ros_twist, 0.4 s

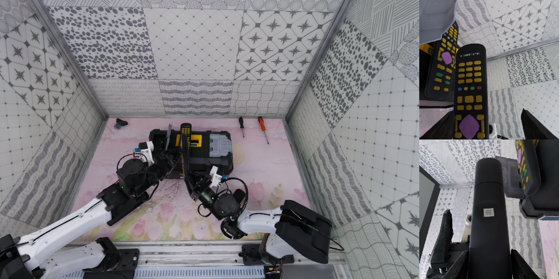R 237 5 247, 72 68 16, 7 16 -98, 46. L 294 45 289, 74 -65 -18, -10 -36 93, 73. Camera -86 -51 896, 60 -4 -80, -3 -100 2

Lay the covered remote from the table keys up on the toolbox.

right_twist: {linear: {x: 0.001, y: -0.002, z: 0.000}, angular: {x: 0.01, y: 0.00, z: -0.01}}
right_gripper: {position: 0.030}
left_twist: {linear: {x: -0.001, y: 0.000, z: -0.003}, angular: {x: 0.00, y: 0.00, z: 0.00}}
left_gripper: {position: 0.074}
